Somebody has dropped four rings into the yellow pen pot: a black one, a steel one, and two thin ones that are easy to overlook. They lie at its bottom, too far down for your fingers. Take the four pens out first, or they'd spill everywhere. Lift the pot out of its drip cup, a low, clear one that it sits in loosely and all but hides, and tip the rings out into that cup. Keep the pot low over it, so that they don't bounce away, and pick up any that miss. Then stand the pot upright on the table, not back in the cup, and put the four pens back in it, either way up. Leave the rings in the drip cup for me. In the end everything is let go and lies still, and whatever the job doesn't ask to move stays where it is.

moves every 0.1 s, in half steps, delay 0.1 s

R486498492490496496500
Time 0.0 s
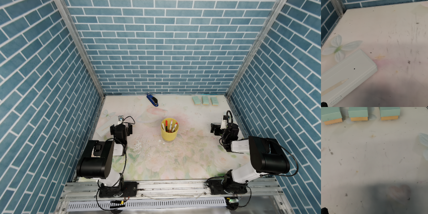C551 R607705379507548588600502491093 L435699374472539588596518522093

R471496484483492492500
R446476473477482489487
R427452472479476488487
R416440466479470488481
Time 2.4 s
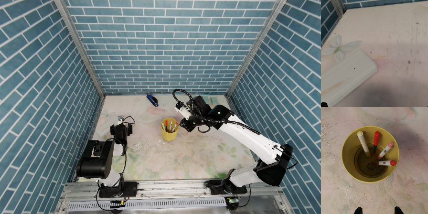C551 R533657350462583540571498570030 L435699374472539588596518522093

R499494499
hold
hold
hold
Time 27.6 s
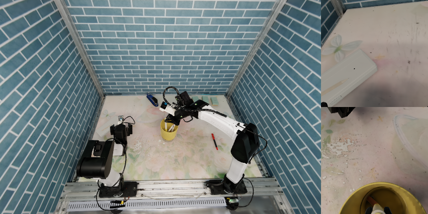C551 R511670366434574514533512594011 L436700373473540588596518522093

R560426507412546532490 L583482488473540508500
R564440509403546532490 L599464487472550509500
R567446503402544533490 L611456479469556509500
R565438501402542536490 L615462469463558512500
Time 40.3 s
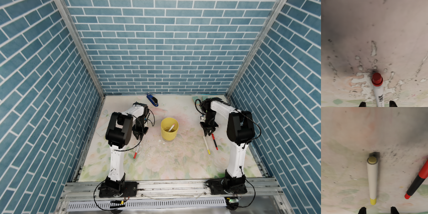C551 R583706358505592462599500513023 L469710352494594466596496471023

L602330512547532451500
L614344523551534449500
L622352531557536449500
L630356538561536451500
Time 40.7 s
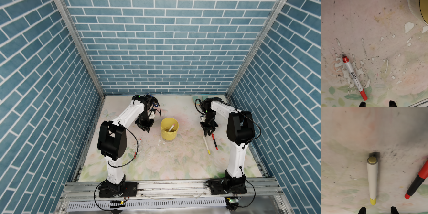C551 R583706358505592462599500513023 L484686355511599490588486454023

L635352547568536452500
L645366559578536459500
L651380568586534466500
L633424552573528473500
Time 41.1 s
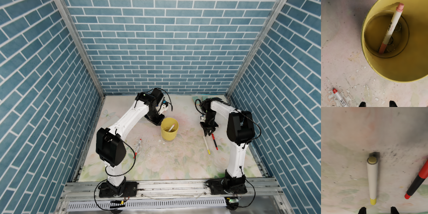C551 R583706358505592462599500513023 L503671358528595513575487435023

L611456540560522478500
L567500531539516488500
L536528529524512495500
L520514531517506494500
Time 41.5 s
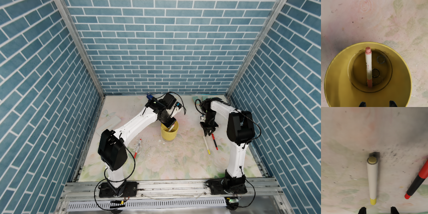C551 R583706358505592462599500513023 L518672359535590526566497425023

L519502529514502491500
L519490526513500490500
L517484522513502490500
L516482521511502491500
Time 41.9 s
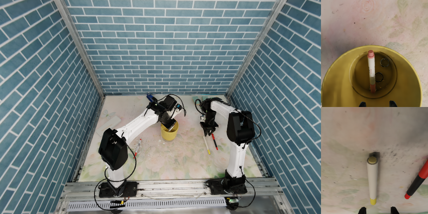C551 R583706358505592462599500513023 L519676361534590528565499424023

L515484520508502491500
L513484518508502491500
L514482517508502491500
L512480517510502493500
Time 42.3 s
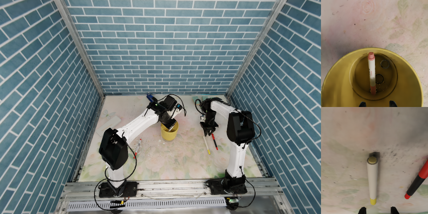C551 R583706358505592462599500513023 L519676361534589529565499424023

L510482513508502494500
L506486508506502494500
L503488506
L501490501
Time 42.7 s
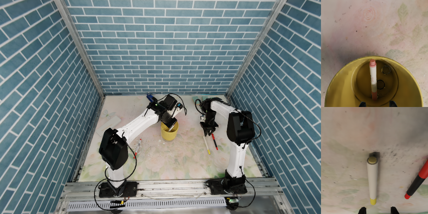C551 R583706358505592462599500513023 L521675363536588531565500424023

L500492500
L499494499
L497492500
L497494500
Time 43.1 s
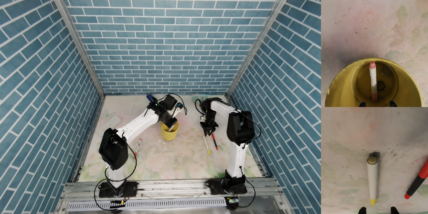C551 R583706358505592462599500513023 L521675363537587531565500424023

L499494499
L499494499
L500494497
L499494499
L499494499
L499494499
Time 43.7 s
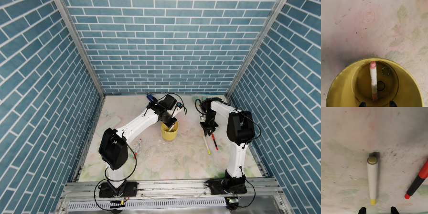C551 R583706358505592462599500513023 L521674363537587531565500424023

hold
hold
hold
hold
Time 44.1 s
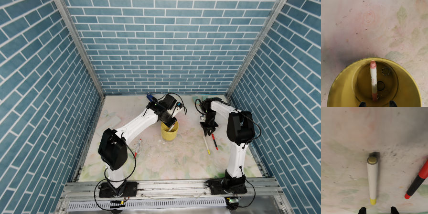C551 R583706358505592462599500513023 L521674363538587532565500424023

L497514497492496509500
L496526496485494516500
L499540501478492523500
L502566504471492530500
L503584503470494535500
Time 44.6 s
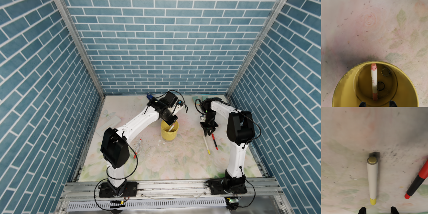C551 R583706358505592462599500513023 L522671365536588530565499424023

L501586499470496535500
L504594501478496526500
L511606505486498517500
L508602497489498514500
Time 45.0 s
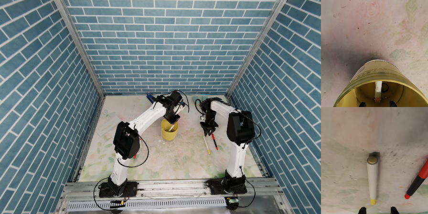C551 R583706358505592462599500513023 L524680368526594522567499425023

L507596496490498513500
L507580496493498510500
L507572496495498509500
L506570494493498510500
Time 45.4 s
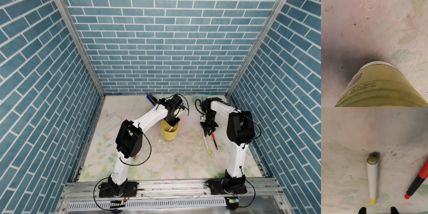C551 R583706358505592462599500513023 L524688369524595520567499425023

L503570491493498510500
L501566490492498511500
L500560492492498511500
L501550493493498510494
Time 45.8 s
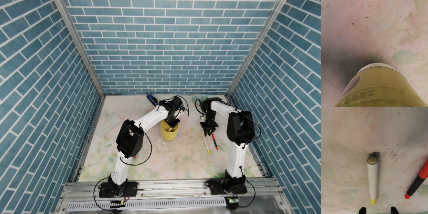C551 R583706358505592462599500513023 L524691369524595520566499425023

L501546493495498509494
L501544493495498509500
L500544492495498509500
L500542492495498509500
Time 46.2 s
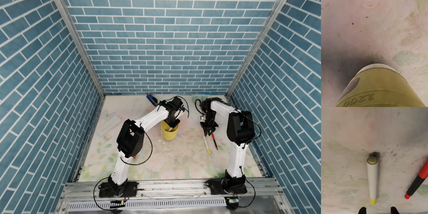C551 R583706358505592462599500513023 L525693369523595520567499425018

L497530492494498506500
L497514497
hold
hold
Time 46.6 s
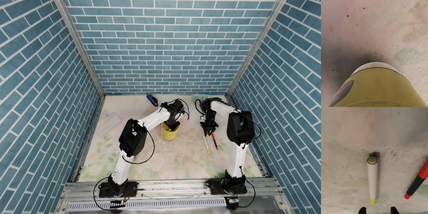C551 R583706358505592462599500513023 L524698368519597517567500426018

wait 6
L500496500
L500496500
hold
hold
L500496500500500500482
L500496500500500500482
L500496500500500500490
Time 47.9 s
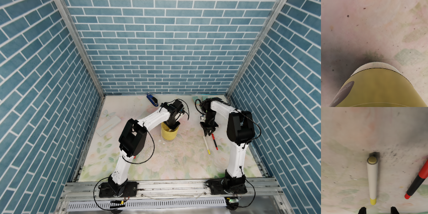C551 R583706358505592462599500513023 L524698368519597517567500426010

L500496500500500500491
L500496500500500500491
hold
hold
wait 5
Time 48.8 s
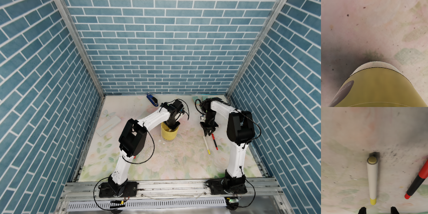C551 R583706358505592462599500513023 L524698368519597517567500426010

hold
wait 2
L504460501506500494491
L506422503510502487491
L510400504519502474491
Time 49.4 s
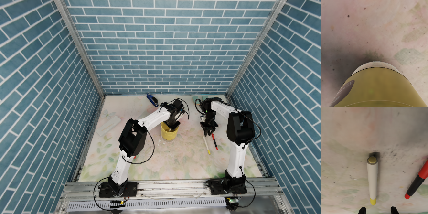C551 R583706358505592462599500513023 L525696368519597518567500426010

L511388505526502461491
L493386482519502466491
L467396465509498476491
L480376495502482458491
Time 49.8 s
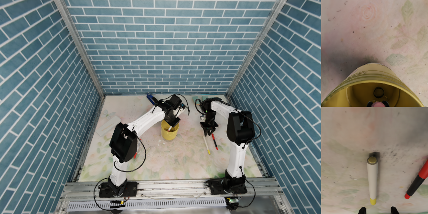C551 R583706358505592462599500513023 L525679366533590527567498425010

L499356521496468435491
R459480488490522510500 L485382527479456427491
R417458476482542522500 L468408522465452424491
R375430477479566527500 L444420512455452426491
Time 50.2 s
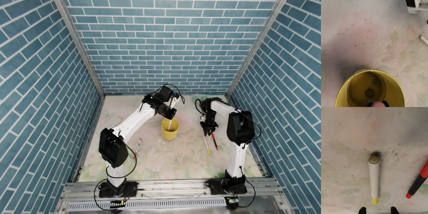C551 R582705358502592461600502509023 L521661369550580532575478438010

R348412476477582533500 L432422507450454425491
R335396472472592532500 L412432502456458433491
R335384469468596530500 L397444495462462441491
R335370475464598529500 L377474504491470469491
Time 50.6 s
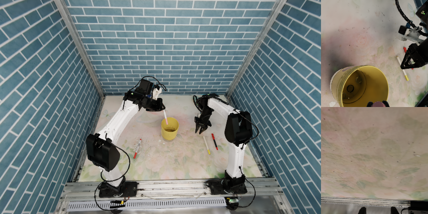C551 R562695357475588459595515473023 L505650372565568533576443469010

R333362484462596528500 L367498517517478494491
R334364491455594526507 L363538518539484523491
R336370495448592525507 L360562521553490543491
R371414496454580517507 L356582520561492561491
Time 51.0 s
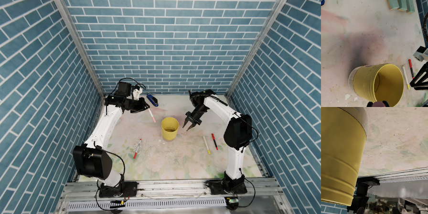C551 R538678355449577463572516433027 L482653373560566545579441482010

R407452496461566509500 L352584527565492574491
R445480486466544506500 L353592528562492579491
R466496478470528508500 L355596527557490582491
R480500483485516505500 L390588516541492564491
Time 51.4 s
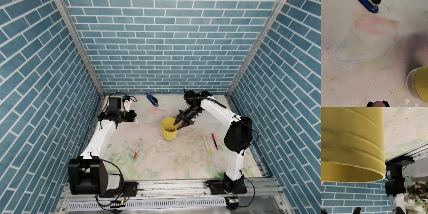C551 R525673353436569466549502413032 L461671372535571562594473478010

R489498492496508502500 L425574509526496548491
R489486497 L459530516522500529491
R491482497506502503500 L476500519520500517491
R493484496506500503500 L483486520517500511491
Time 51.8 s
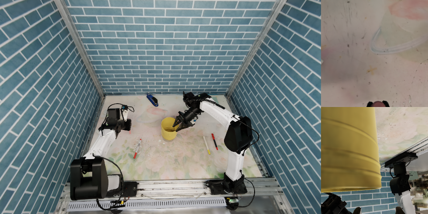C551 R524675352435568465544496410032 L451685370519572567598494479010

R493482496506500503500 L488490513514500508491
R493484496507500504500 L489494509510500507491
R493484496507500504500 L492496506509502505491
R493486496506500503500 L492498503507502504491
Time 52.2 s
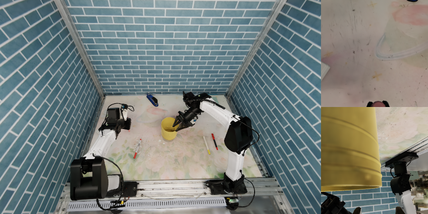C551 R524674352435568466544497410032 L450684372516569570598498479010

R497494497 L494498503
hold
R500506500
R500506500
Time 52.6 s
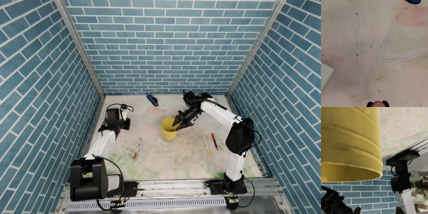C551 R523672352434568468544500410032 L449684373515568572598500479010

R500504500
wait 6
R497522503501500501500
R494542506504500504500
R492552500503500503500
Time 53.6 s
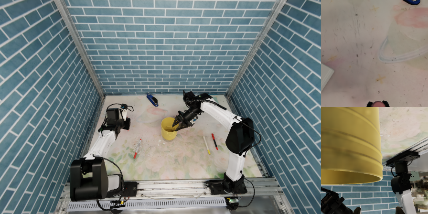C551 R523675352434568467544499410032 L449684373516567572598500478010

R489542497503500503500
R484524499
R487516499503500503500
R492506503
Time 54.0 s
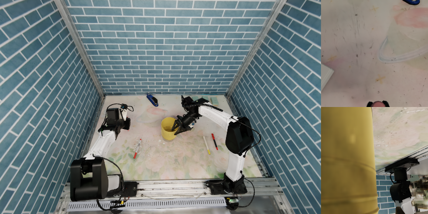C551 R522683350435568466544497410032 L449684373516567572598500478010

R494500503
R497498503503500503467
R499498501501500501467
R500498500501500501486
